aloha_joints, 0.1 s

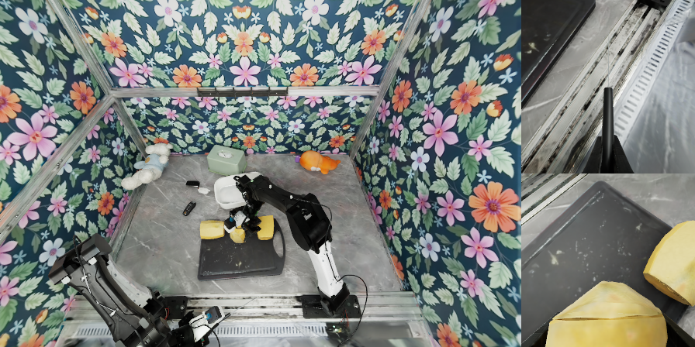R joints 39 124 98 -67 -38 -97, 250 26 75, -42 45 -79, 72 69 1, 84. L joints -134 64 35 -46 -40 -68, -58 85 92, 33 -58 -74, -87 -50 1, 9. Camera -112 -63 889, 63 0 -78, -1 -100 -1
[-2.335, 1.118, 0.613, -0.810, -0.698, -1.188, 0.10, 0.679, 2.157, 1.707, -1.168, -0.657, -1.686, 0.90]

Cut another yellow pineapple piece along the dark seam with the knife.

[-2.335, 1.118, 0.613, -0.810, -0.698, -1.188, 0.01, 0.680, 2.159, 1.710, -1.174, -0.650, -1.685, 0.85]
